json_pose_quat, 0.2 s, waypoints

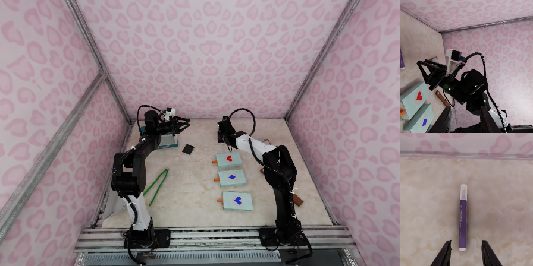R 532 -90 93, 71 -2 -70, 1 -100 3, 34. L 478 126 260, 31 -95 -5, -12 -9 99, 33. Camera -112 66 893, 64 0 -77, -1 -100 0
{"right": {"position": [0.532, -0.090, 0.093], "rotation": [0.013, 0.922, 0.011, 0.388], "gripper": 0.034}, "left": {"position": [0.478, 0.126, 0.260], "rotation": [0.671, 0.722, 0.063, 0.156], "gripper": 0.033}}

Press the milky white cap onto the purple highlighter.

{"right": {"position": [0.535, -0.087, 0.121], "rotation": [0.004, 0.909, 0.003, 0.416]}, "left": {"rotation": [0.668, 0.725, 0.064, 0.155], "gripper": 0.034}}
